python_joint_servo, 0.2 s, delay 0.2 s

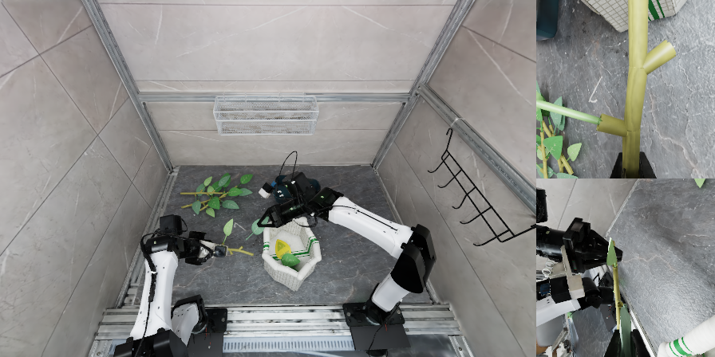R joints 44 96 85 -37 -41 25, 238 77 250, -9 83 -55, 53 -43 -73, 8. L joints 12 56 45 -62 33 111, 206 256 152, 36 -49 -79, -88 11 -47, 9. Camera -127 77 902, 65 -3 -76, -4 -100 1
right.servo_j([0.772, 1.676, 1.477, -0.637, -0.715, 0.439])
right.gripper.move(0.008)
left.servo_j([0.216, 0.971, 0.787, -1.079, 0.584, 1.943])
left.gripper.move(0.009)

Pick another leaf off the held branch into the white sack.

right.servo_j([0.765, 1.667, 1.490, -0.648, -0.732, 0.430])
right.gripper.move(0.000)
left.servo_j([0.212, 0.970, 0.785, -1.079, 0.583, 1.943])
left.gripper.move(0.000)
